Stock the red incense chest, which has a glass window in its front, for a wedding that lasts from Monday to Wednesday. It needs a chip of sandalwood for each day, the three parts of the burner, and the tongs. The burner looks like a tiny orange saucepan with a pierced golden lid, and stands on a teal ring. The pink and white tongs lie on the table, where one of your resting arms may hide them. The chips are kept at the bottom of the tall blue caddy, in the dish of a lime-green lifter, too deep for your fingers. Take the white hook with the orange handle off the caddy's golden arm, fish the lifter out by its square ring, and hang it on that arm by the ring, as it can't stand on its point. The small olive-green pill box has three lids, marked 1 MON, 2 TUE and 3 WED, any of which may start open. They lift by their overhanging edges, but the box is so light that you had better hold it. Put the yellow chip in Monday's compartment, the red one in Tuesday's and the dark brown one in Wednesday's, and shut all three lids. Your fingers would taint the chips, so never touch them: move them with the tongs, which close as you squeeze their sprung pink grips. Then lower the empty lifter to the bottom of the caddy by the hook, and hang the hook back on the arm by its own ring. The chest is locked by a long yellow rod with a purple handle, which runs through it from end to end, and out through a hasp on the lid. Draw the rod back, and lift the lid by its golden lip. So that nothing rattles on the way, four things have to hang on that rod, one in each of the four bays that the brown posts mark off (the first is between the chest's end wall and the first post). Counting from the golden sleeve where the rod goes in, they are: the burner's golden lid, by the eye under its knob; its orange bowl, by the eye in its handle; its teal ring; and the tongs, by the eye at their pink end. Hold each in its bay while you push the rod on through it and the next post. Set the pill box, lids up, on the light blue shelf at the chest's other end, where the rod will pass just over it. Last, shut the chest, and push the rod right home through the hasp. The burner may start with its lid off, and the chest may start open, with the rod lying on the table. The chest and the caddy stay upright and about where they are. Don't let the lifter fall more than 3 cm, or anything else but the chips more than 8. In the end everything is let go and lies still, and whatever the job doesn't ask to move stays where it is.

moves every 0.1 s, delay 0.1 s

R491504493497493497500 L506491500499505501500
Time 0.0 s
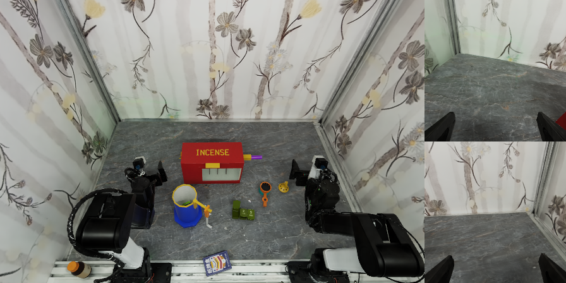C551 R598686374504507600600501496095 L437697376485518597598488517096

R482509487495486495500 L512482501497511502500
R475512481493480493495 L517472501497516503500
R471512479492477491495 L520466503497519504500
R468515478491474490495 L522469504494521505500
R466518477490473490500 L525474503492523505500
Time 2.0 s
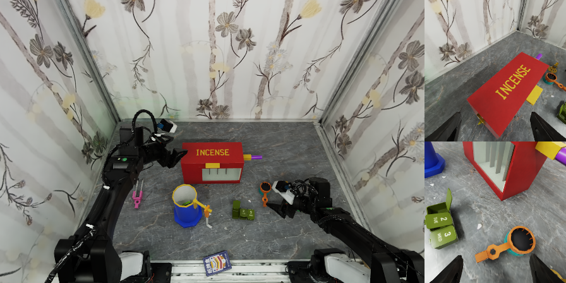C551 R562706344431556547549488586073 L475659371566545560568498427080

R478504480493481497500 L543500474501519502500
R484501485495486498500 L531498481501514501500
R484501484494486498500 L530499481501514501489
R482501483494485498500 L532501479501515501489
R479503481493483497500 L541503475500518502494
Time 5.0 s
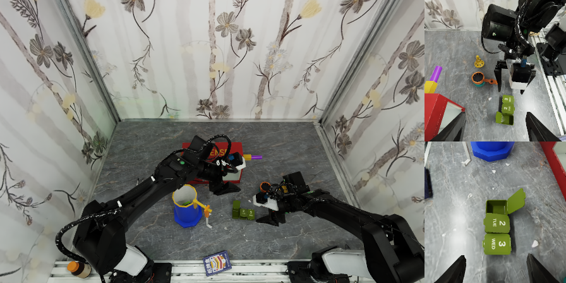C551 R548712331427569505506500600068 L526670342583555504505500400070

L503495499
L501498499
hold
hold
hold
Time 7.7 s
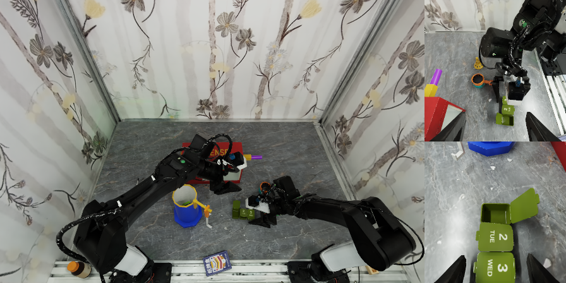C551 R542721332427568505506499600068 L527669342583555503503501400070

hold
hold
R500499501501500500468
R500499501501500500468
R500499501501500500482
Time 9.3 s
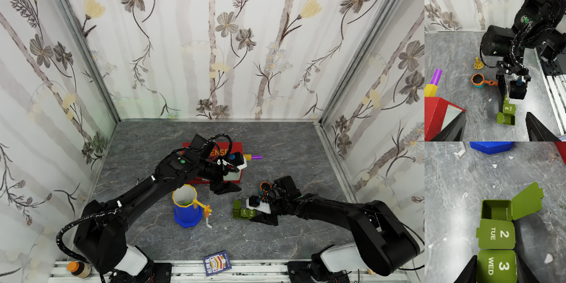C551 R543717331428569505506500600040 L527669342583555503503501400070

R510457506499497500500
R513459503497495499500
R514458500496494500500
R513455499496492501500
R513453498496492502500
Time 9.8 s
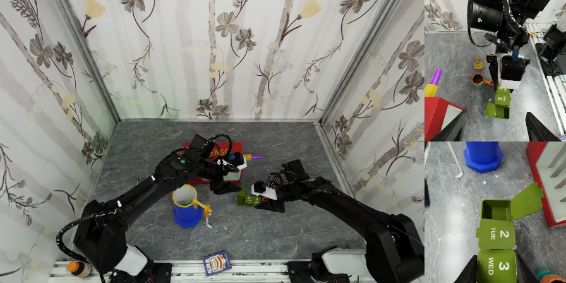C551 R547700338430571506506497600040 L527669342583555503503501400070

R512452497495492502500
R512453496494492502500
R512455495493492502500
R507471492493493503500
R502485489493494503500
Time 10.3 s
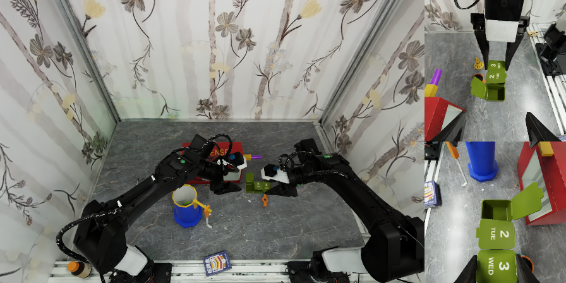C551 R553681342430572503500496600040 L527669342583555503503501400070

R499497487493495504500
R498498492495497504500
R497496496497498504500
R496495498498499504500
R496496499498499504500
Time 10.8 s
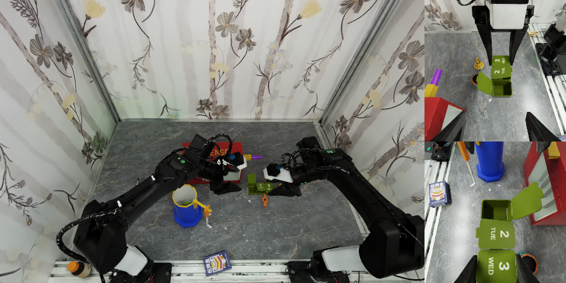C551 R553680340430572497496500600040 L527669342584555503503501400070

R497496501499499503500
R498497501
hold
hold
hold
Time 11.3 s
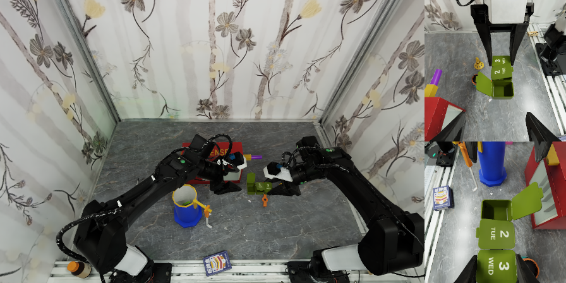C551 R552679340428569496495501600040 L527669342584555503503501400070

hold
L510500500499500499500
L520500501
L528500502498500499500
L531501502498499500500
L523501499
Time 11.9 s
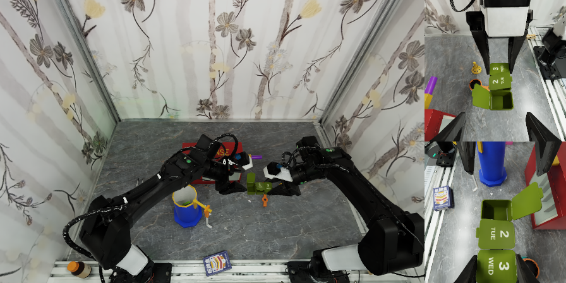C551 R552679340428569496495501600040 L533669342584554500501499400070

L517500495499497501500
L509500490499497501500
L504500487500497501500
L501501484500497501500
L498501480501497501500
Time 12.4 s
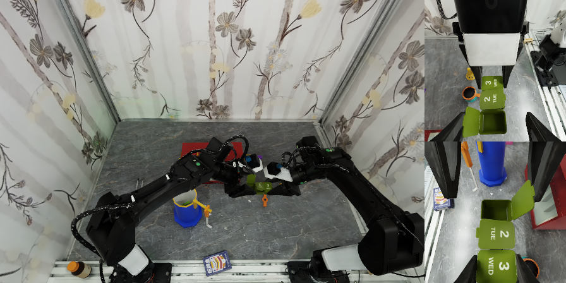C551 R552679340428569496495502600040 L539669338584553498500497400070

L496501485501497501500
L495501492501497501500
L496507505501496499494
L495513513500496498494
L495518516500497497500
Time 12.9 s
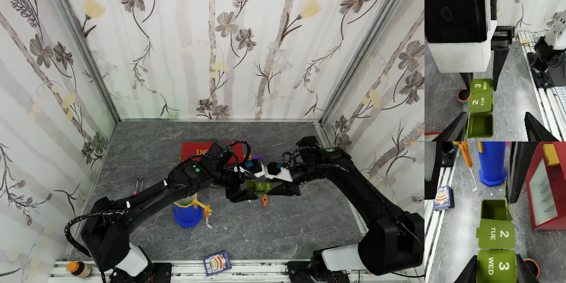C551 R552679340428569496495502600040 L540668334585552499500498400066

L496520517500498497500
L498519512
L499521506
L498520502
L497521501
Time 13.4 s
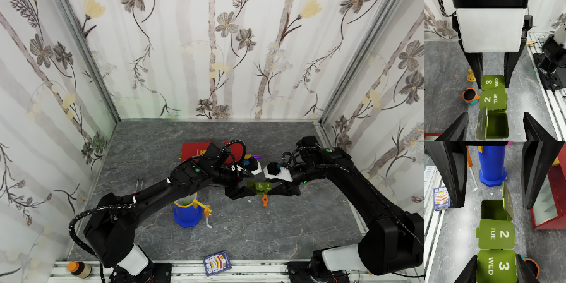C551 R552679340428569496495502600040 L540672339587549501502498400064

L496519501
L496518502
L497518502
L496520502
L496522501
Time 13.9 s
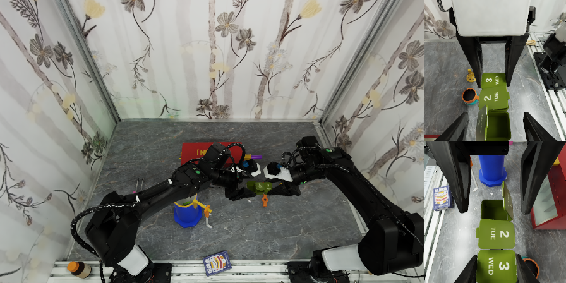C551 R552679340428569496495502600040 L540675339588548501501499400064

L496520501
L496516501
L496513501
L495513500
L495513500
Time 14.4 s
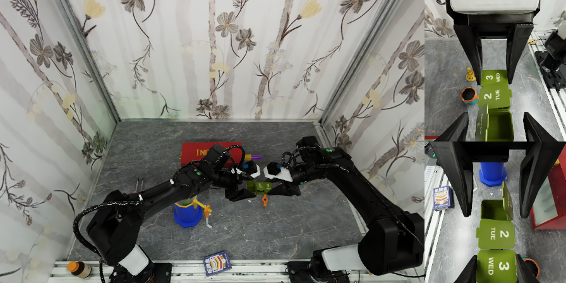C551 R552679340428569496495502600040 L540677339588548501501499400064

L495511500
L498506500
L499503500
hold
hold
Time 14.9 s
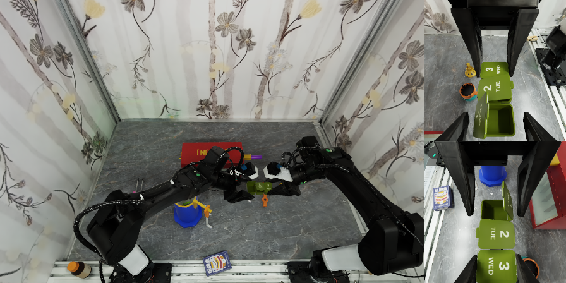C551 R552679340428569496495502600040 L539680339587550501502497400064

hold
hold
L500500500500500500470
L500500500500499500470
L500500500500499500484
L500500500500500500495
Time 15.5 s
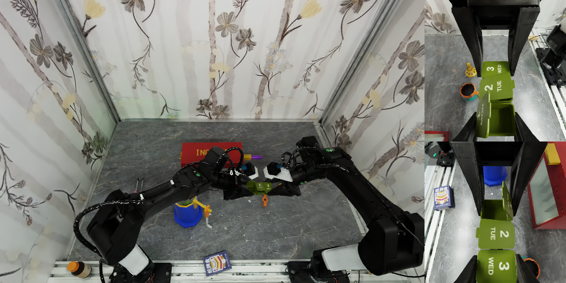C551 R553679339428569495495502600040 L539680339587550501502498400039

L500500499500500500495
L500500499500500500495
L500500500500500500505
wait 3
R500500500500500500521
R500500500500500500521
R500500500500500500514
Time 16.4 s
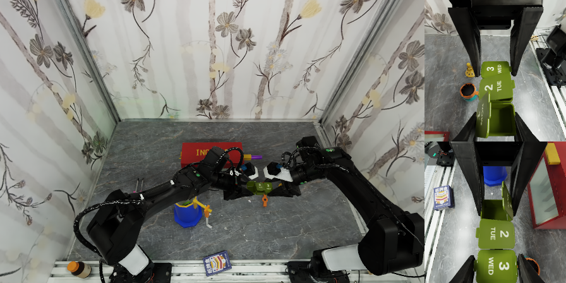C551 R553679339428570495495502600054 L539680339587549501502498400039

hold
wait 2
R509491500
R518483501
R523476501501503503490 L499497499496493498500
R521476497499505505490 L499494498493486496500
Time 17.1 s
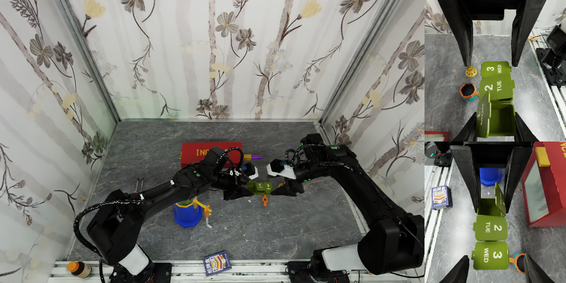C551 R556675342428570500498498600059 L539680339587549501502498400039

R511481493498508510484 L498490498491479495500
R501480493500510515489 L500478500493476492500
R494480495502513519481 L502469503494474490500
R492484498501515520487 L501470506494472489500
R490487503500516521485 L500473507492471489500
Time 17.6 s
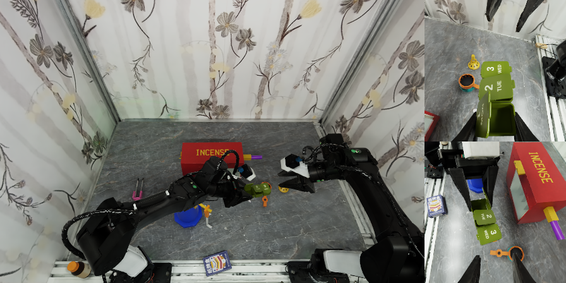C551 R561667341422562513511494599032 L537681337586549514524485404039

R490488508501516521492 L499476507492471489500
R490491509501515519489 L498475507492471489500
R489491510501513518493 L497474508492471489500
R488494511501511516490 L496473507492470489500
R487496511502510515494 L495474508492470489500
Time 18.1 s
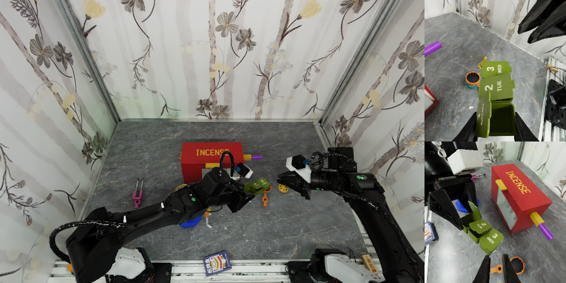C551 R559664341417546531533495594012 L537678336582547534550472418039

R485500510502509514489 L494476507492471489500
R487501511502508512492 L493479508493473490500
R490500512503508509500 L492480508494476492500
R492500513503508507500 L493480508495479492500
R493502512503508506500 L494477507496481492500
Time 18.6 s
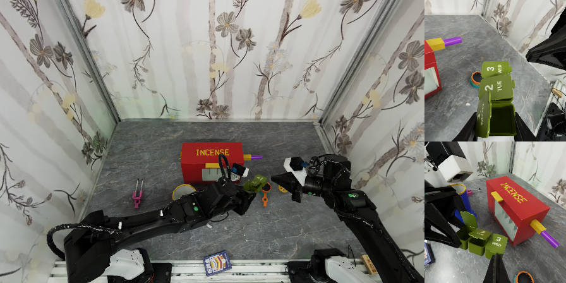C551 R554665342414534539541500591000 L537676335573546550568461438039

R493503511503508506500 L495473506497482492500
R493504511504508506500 L497470506498482491500
R496502510504507504500 L497472506499486492500
R498499509504505503500 L497476506501490494500
R500497508504504502500 L497479506502493495500
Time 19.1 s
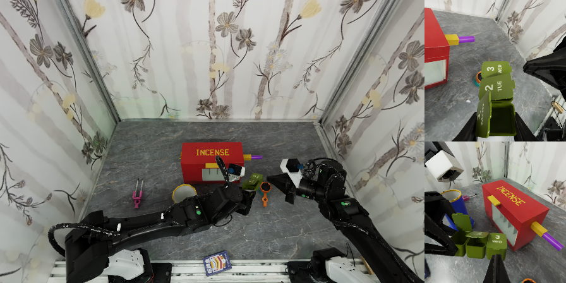C551 R551667343415529544547502588000 L536675335566547559575455452039

R500499506503503501500 L498478505502495495500
R500501505503502500500 L500478504503496495500
R500502504 L500478504503496495500
R500502503 L500479503503497496500
R500501502 L500484502502498497500
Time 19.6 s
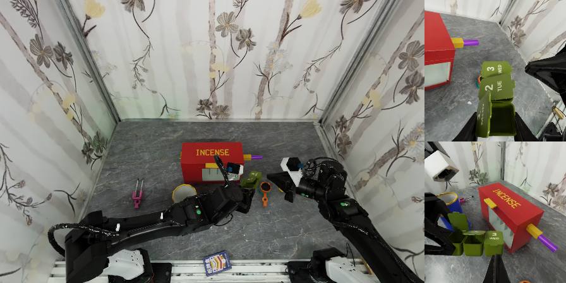C551 R551666345416528547549501587000 L535673336564546562576454455039

L500492501
hold
L500504499
L500503499
L500503499
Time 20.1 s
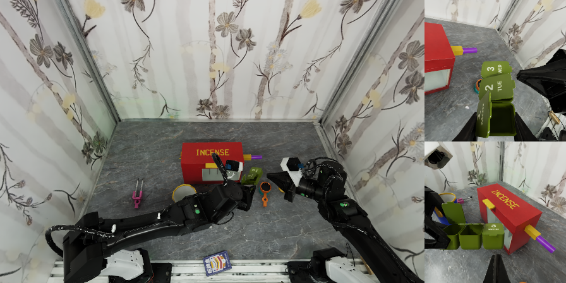C551 R551666345416527548550499587000 L535669337564543564576453455039

L500503499
L500502499
L500502500
L500502500
L500502500
L500502500
R496501501 L500502500
R493502502499499499500 L500502500
R493501503
R494500505 L500502500
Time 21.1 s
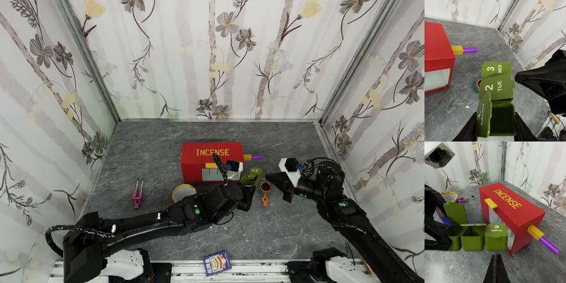C551 R549667345416528546548500588000 L535669337564543563576453455039

R494496506
R495494506
R496494507
R496494507
R497493506
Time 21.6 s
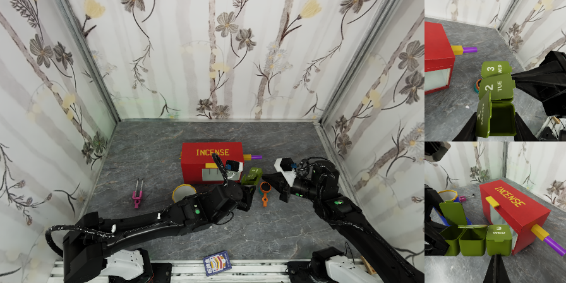C551 R547669345416530545548501588000 L535669337564543563576453455039

R498493505
R499492505
R499493505
R499493504
R500493504
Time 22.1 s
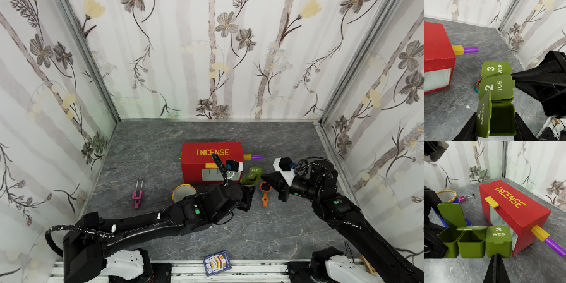C551 R547669346416530546548501588000 L535669337564543564576453456039

R500493504
R500494503
R500494502
R500495502
R500495501
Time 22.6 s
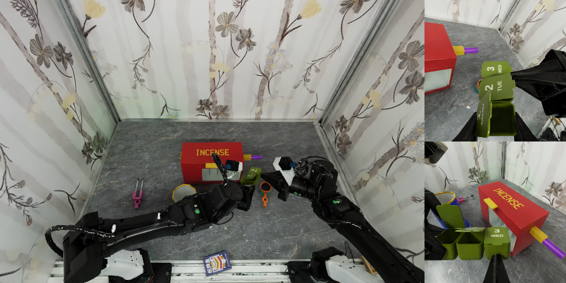C551 R547668346416529547549500587000 L535669337563543564577453456039

R500495501
R500496500
R500497500
hold
hold
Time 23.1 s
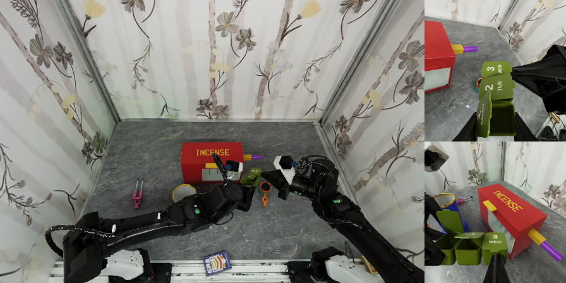C551 R547667347416528547549499587000 L535669337564544563576453455039

hold
R498501496499500499514
R496502492499500499514
R494502489499500500525
R494503487498500500515
R498506491497501499508
R500510495496502499500
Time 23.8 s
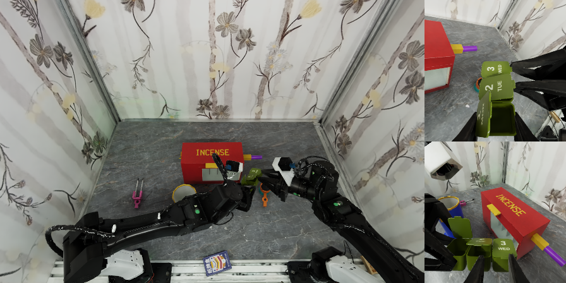C551 R544664344416526547548497588027 L535670337564544563576453455039

R501511498496502499500
R499508498496501499500
R497506499496500499500
R496503500496500499500
R495501501497500499500
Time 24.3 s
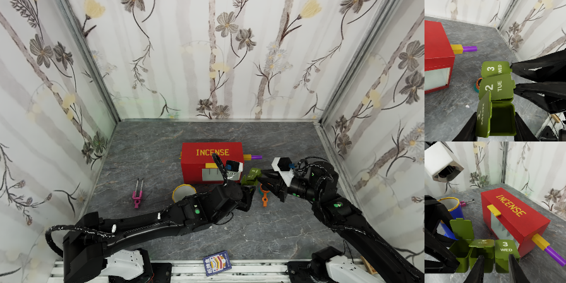C551 R544664344416526548549498587027 L535670337564544563576453455039

R494499501497500499500
R492500503497500499500
R490501505497501499500
R488503506497501499500
R487503508497501499500
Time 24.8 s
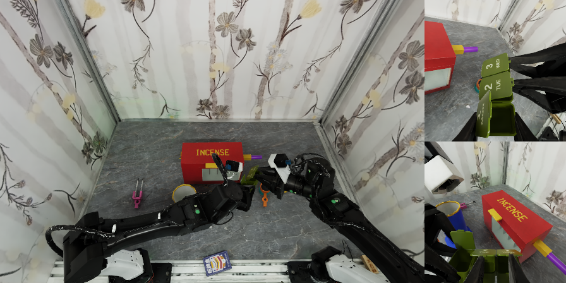C551 R540662346416527547548499588027 L535670337564544563576453455039

R487500510
R487499511
R492499507
R496499504
R499499502
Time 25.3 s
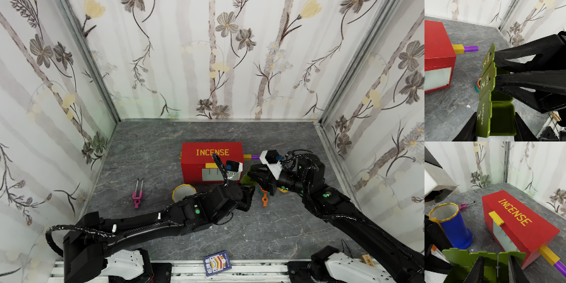C551 R535663348416529546548500588027 L535670337564544563576453456039

hold
R506498498
R512497494
R516497491
R513499491
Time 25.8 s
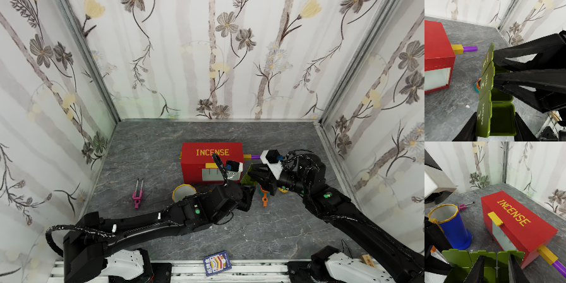C551 R537661348417528547549500587027 L535670337564544563576453455039

R510504490
R508509490498498498500
R509509489498498498500
R510508489498498498500
R510510489497497498500
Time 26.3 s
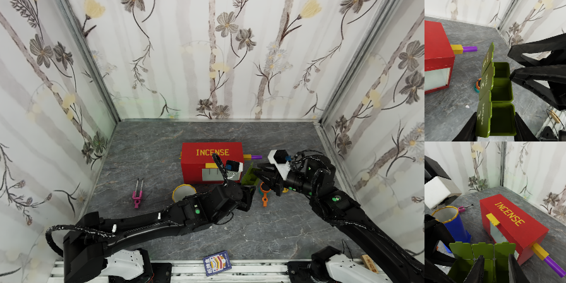C551 R540658347417526549551499586027 L535670337564544563576453455039

R509512489497497497500
R507512490497497497500
R504512490497497498500
R502511492497498498500
R502511494497498498500
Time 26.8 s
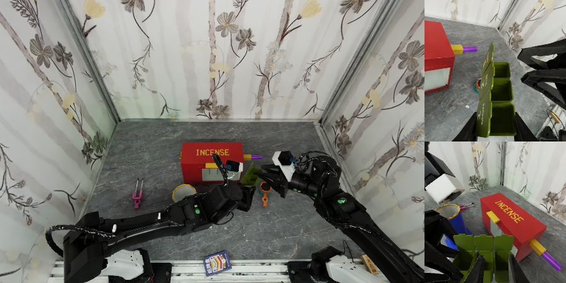C551 R543658345417526549550499587027 L535670337564544563576453455039

R502511494497498498500
R501511495498498499500
R501509495
R501508496
R501507498
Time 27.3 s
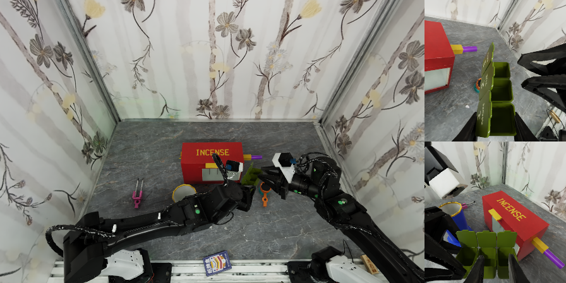C551 R543659344416528547549499587027 L535670337564544563576453455039

R500504500
R500503500
hold
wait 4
R513503493499497499508 L502512499501495504500
R525505486499494497508 L505525498501489508500
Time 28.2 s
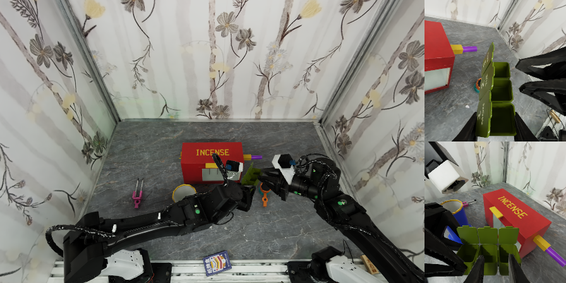C551 R544661343416528546548500588029 L535670337564543563576453455039

R526506483499493497505 L505528498501488508500
R523506475498490497500 L504535501501483510500
R521507472498487498500 L501534505502479511500
R521505472498487498500 L502538505503476512500
R520500473499487499500 L501542504504475514500
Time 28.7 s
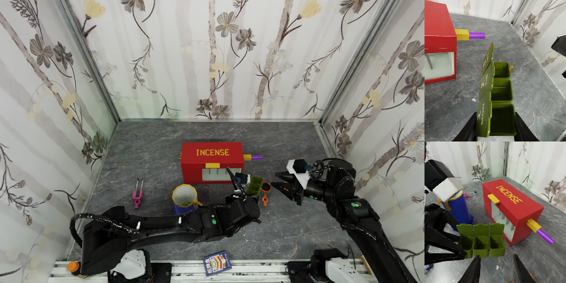C551 R557664340416532544546500589035 L540682333550550571586465464039

R513497474499487499500 L497543504504473514500
R511497474499487500500 L495542504505473515500
R509499475498488501500 L493541504505473515500
R509499476497489501500 L490542503505474516500
R502497479498491502500 L486540502505475516500
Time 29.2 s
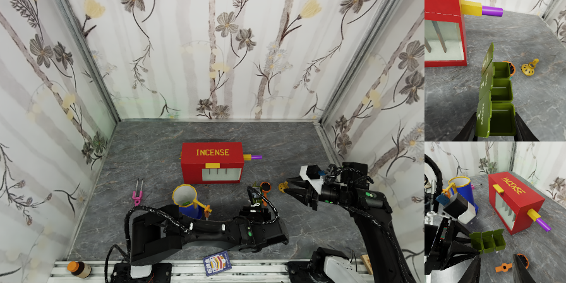C551 R566666335414536537539497592035 L546698332522554581597481487039

R497494482499493503500 L483538501506477517500
R493491485500495504500 L480535501506480516500
R494490490499496504500 L479532501506483515500
R495490492498497504500 L478522502505488513500
R496491493497498504500 L478516503505491512500
